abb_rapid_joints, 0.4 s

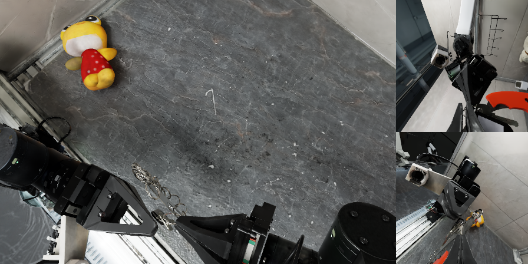R joints 39 73 74 -38 -70 -69, 131 0 358, -37 90 -21, 74 43 53, 1. L joints -70 35 21 35 2 90, 96 37 357, 30 -89 34, 10 -33 -94, 6. Camera 145 -2 750, 19 18 -97, 70 -71 0
T_ROB_R: MoveAbsJ [38.9,73.2,73.6,-38.5,-69.5,-68.9], vmax, fine, tool0;
T_ROB_R: g_MoveTo 0.9;
T_ROB_L: MoveAbsJ [-69.6,35.0,20.8,34.9,1.8,89.6], vmax, fine, tool0;
T_ROB_L: g_MoveTo 6.5;

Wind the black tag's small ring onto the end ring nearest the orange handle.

T_ROB_R: MoveAbsJ [38.9,73.2,74.0,-38.6,-69.2,-68.9], vmax, fine, tool0;
T_ROB_R: g_MoveTo 0.0;
T_ROB_L: g_MoveTo 6.3;
